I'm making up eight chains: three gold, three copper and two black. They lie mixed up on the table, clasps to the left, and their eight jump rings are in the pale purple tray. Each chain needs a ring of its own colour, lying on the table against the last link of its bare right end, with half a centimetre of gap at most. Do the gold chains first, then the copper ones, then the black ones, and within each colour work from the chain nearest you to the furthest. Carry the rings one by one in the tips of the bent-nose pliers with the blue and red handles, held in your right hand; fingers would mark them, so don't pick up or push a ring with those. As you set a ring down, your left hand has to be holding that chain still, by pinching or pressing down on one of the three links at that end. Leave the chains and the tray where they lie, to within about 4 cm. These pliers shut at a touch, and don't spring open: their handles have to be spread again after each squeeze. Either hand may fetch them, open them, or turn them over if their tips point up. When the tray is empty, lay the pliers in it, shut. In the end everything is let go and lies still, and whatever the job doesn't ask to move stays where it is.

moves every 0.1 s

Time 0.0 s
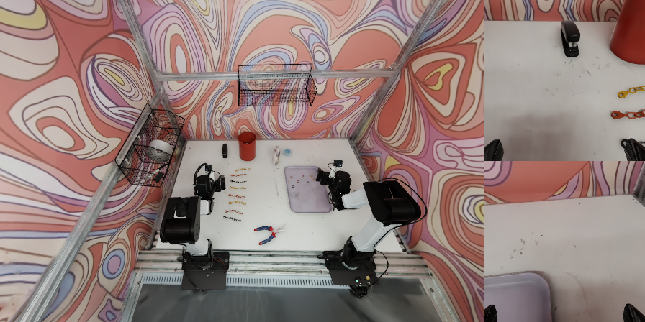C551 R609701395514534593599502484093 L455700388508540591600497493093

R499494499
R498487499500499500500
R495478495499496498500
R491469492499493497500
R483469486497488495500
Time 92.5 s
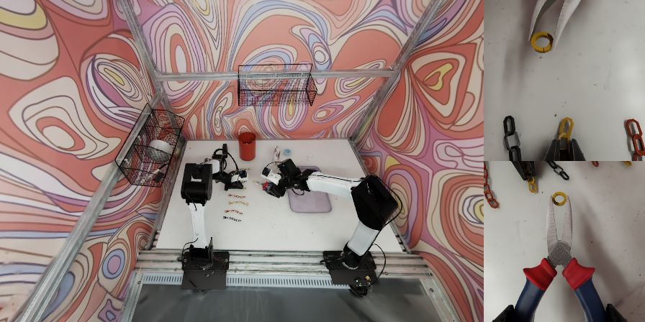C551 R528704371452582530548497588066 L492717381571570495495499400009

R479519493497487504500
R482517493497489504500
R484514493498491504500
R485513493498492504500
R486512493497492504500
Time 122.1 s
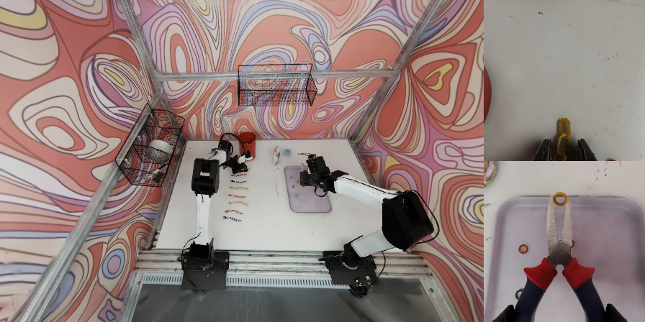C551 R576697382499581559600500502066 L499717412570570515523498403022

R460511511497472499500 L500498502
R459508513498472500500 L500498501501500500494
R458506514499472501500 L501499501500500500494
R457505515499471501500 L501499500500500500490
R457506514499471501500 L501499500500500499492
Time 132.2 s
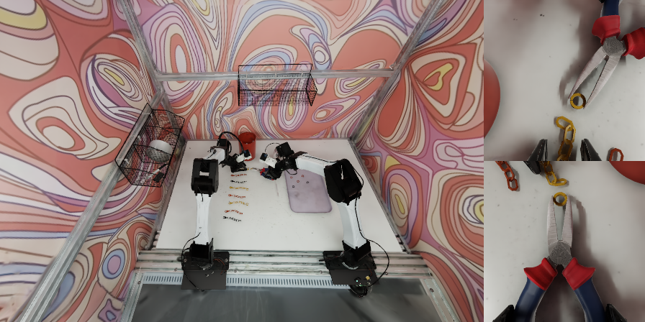C551 R528713402447581524542501591066 L497716413570570513519499402026

L500505498
L500505498
L500505498
L500505497
L499505497
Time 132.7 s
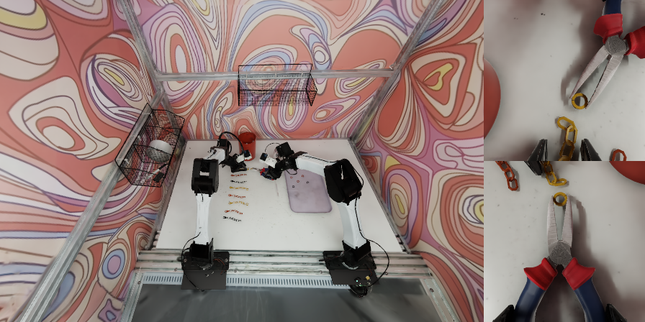C551 R528713402447581524542501591066 L497716414570570514519500402026

L499504497
L499504497
L499504497
L499504497
L500503498
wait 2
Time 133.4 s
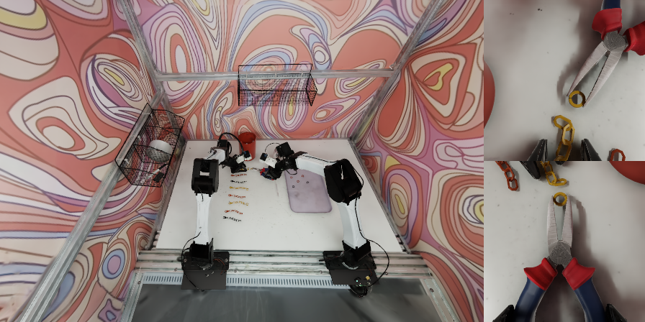C551 R528713402447581524542501591066 L497717413570570513519499402026

hold
hold
L500499500500500500494
L500499500500500500494
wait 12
L500500500500500500494
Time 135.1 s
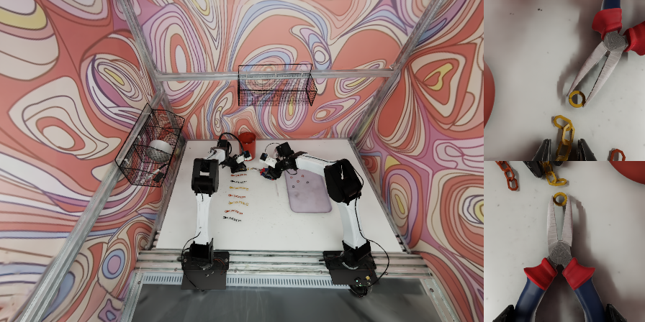C551 R528713402447581524542501591066 L497717413570570513519499402020

L500499500500500500494
L500500500500500500490
L500500500500500500492
hold
hold
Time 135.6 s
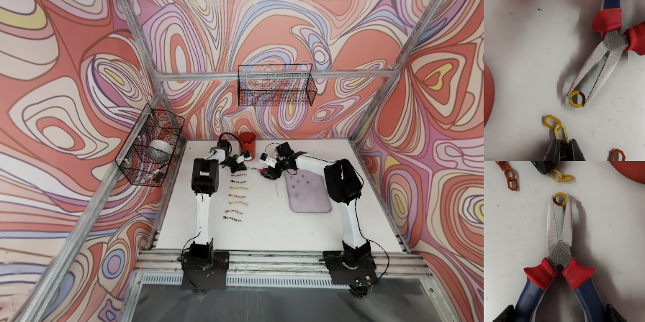C551 R528713402447581524542501591066 L497717413570570513519499402009

hold
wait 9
L500499500500500500519
L500499500500500500519
L500499500500500500511
hold
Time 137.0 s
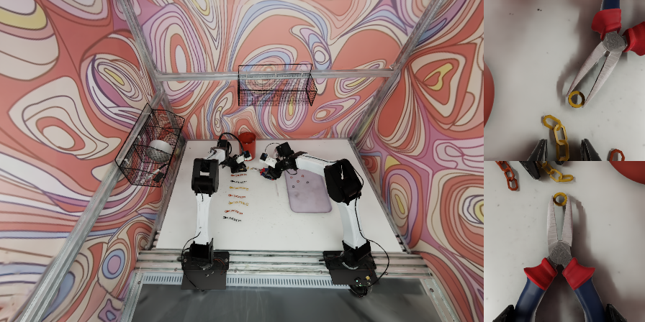C551 R528713402447581524542501591066 L497717413570570513519498402026

L500489502502500500500
L500479504505500499500
L500470505507500499500
L500460507509500499500
L501459507510500499500
L500462506509500499500
L499470504506499499500
L499476503503497499500
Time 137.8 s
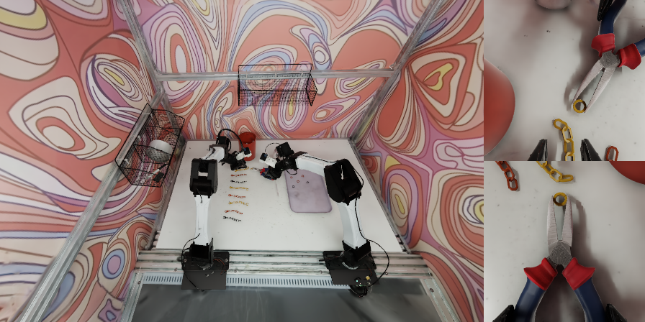C551 R528713402447581524542501591066 L497710414570569517520504402026

L497484501499494500500
L495490501496491500500
L495494500497492500500
L496497501498494500500
L497496503501495500500
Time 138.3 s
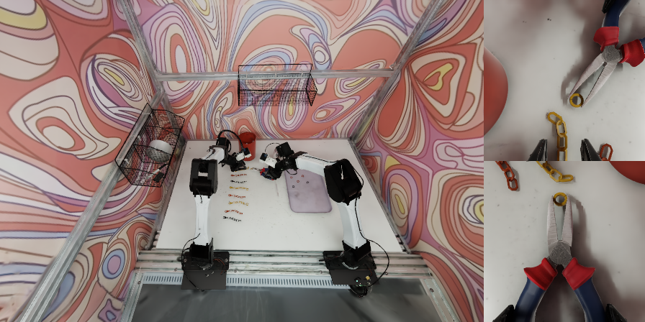C551 R528713402447581524542501591066 L496712413569571516526497404026

L497495505502496499500
L497495505502497499500
L498495505503497499500
L498497506503498499500
L498498505503498499500
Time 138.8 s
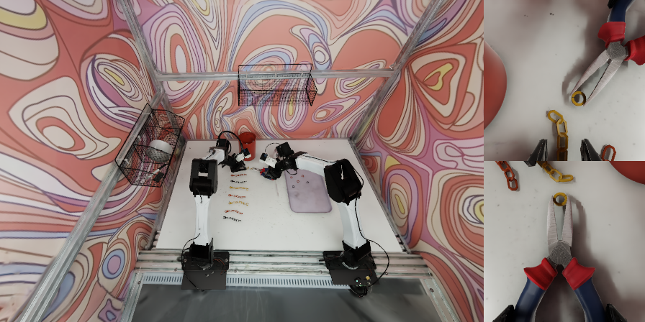C551 R528713402447581524542501591066 L496714413568571517528496404026

L498495505503498499500
L498496504503498499500
L498495504
L498494504
L498493505
